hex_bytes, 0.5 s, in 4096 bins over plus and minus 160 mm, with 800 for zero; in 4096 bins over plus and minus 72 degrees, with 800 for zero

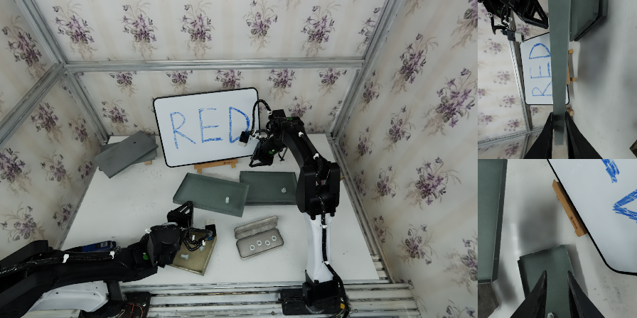R 56 721 605, -57 82 9, 23 5 97, 26. L -160 707 401, 23 20 95, -7 98 -19, 13. Camera 863, 0 76 65, 100 0 0

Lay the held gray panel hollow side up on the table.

8717828208207DF818B657FE8048028067F9802FFF
